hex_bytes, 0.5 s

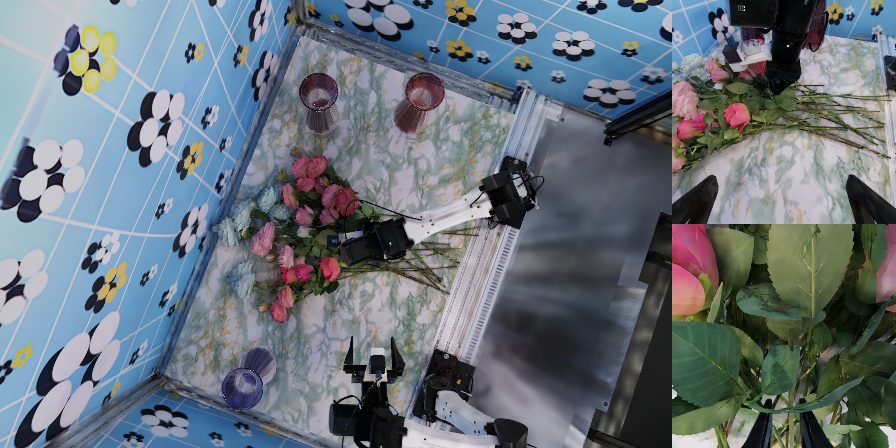R 72 1125 21, -21 98 0, 1 0 100, 18. L 86 991 -222, 1 47 88, 100 0 -1, 92. Camera 1210, 0 100 6, 100 0 0

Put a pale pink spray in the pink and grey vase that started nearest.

7F9800875800800800D0080080080080080080000D
